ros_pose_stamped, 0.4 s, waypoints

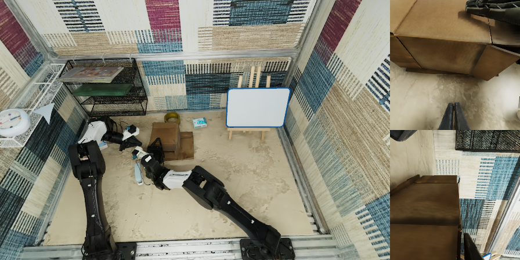R 466 145 89, 100 -5 -3, 4 2 100, 20. L 484 254 50, 6 -82 -58, -100 -7 0, 0. Camera -108 -48 901, 62 1 -79, -2 -100 -3
right_pose: {position: {x: 0.4663, y: 0.1447, z: 0.0889}, orientation: {x: 0.516, y: 0.501, z: 0.474, w: 0.508}}
right_gripper: {position: 0.0205}
left_pose: {position: {x: 0.4837, y: 0.2538, z: 0.0496}, orientation: {x: 0.651, y: -0.604, z: 0.336, w: 0.314}}
left_gripper: {position: 0.0000}

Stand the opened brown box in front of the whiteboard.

right_pose: {position: {x: 0.4653, y: 0.1457, z: 0.0908}, orientation: {x: 0.515, y: 0.501, z: 0.480, w: 0.503}}
right_gripper: {position: 0.0118}
left_pose: {position: {x: 0.4829, y: 0.2536, z: 0.0499}, orientation: {x: 0.651, y: -0.602, z: 0.337, w: 0.316}}
